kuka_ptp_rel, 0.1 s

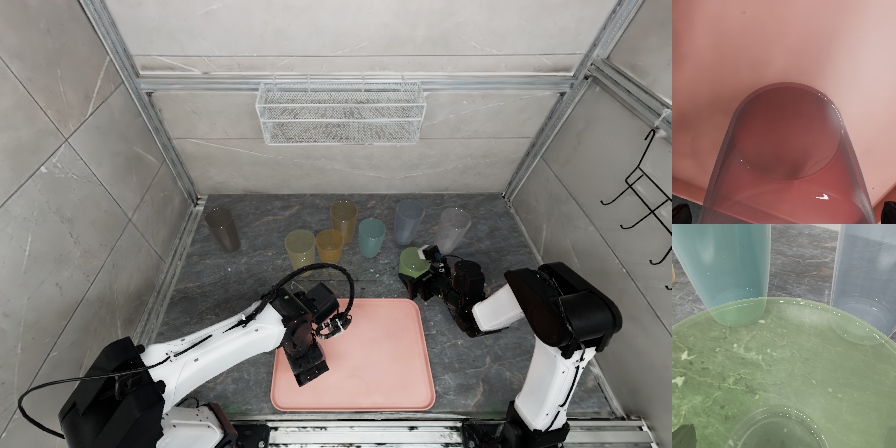R joints 11 113 31 58 -20 -10, 413 -168 41, 77 50 -40, 55 -84 0, 92. L joints -45 82 50 -56 -1 17, 166 138 75, 3 -2 -100, -88 -47 -1, 92. Camera -46 64 800, 64 0 -77, 0 -100 0

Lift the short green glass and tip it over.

R: PTP_REL {A1 0.00, A2 -0.01, A3 0.10, A4 -0.17, A5 0.04, A6 0.00}
R: GRIP(88.2)
L: PTP_REL {A1 0.39, A2 -2.31, A3 -0.07, A4 -0.52, A5 0.48, A6 0.37}
